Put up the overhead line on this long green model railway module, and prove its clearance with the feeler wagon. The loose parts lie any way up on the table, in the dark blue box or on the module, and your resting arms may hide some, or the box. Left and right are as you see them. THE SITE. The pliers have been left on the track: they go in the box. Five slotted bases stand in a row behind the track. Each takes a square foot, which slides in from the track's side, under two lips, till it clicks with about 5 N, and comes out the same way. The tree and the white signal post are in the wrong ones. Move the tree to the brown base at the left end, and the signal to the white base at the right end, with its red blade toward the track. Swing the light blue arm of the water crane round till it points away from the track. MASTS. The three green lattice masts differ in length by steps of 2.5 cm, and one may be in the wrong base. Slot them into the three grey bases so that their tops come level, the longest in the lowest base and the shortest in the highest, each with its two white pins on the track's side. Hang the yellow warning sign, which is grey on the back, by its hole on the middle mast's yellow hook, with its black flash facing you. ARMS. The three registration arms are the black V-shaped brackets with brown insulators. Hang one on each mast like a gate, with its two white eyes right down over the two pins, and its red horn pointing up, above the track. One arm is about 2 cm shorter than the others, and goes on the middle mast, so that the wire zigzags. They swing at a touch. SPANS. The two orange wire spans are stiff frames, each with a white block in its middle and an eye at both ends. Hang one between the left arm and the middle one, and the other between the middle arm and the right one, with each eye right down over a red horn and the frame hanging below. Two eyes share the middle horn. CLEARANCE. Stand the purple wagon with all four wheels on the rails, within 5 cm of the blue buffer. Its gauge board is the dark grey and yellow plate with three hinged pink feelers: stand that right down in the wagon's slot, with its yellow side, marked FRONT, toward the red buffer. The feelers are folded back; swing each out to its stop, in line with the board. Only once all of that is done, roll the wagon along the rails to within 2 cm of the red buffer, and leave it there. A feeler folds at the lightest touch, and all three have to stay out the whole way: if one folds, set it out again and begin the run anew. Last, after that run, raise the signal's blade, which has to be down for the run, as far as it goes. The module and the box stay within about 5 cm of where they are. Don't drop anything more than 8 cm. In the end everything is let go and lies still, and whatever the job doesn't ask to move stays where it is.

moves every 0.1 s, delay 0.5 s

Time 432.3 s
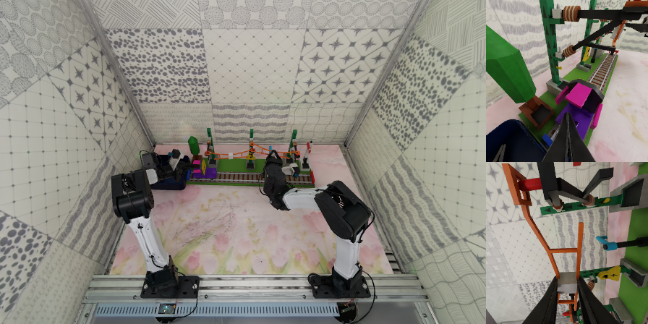C550 R539670404516504599486599498028 L443695409581526552554499416000

R500504500
R500508500
R500512500
R500515500
